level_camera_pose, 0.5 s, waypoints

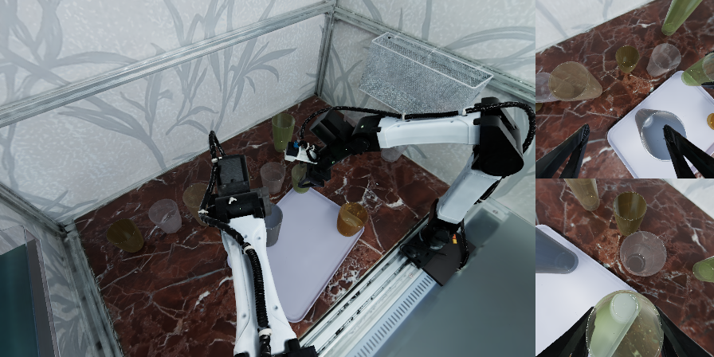R 106 633 490, -57 82 7, 8 -3 100, 72. L -70 563 343, -9 82 56, 99 -1 17, 94. Camera 759, 0 80 60, 100 0 0
R526658373443582507508497600072 L482641336491582556599499517094

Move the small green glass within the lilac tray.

R514665353443582493486500599068 L458645338473582550588500547095
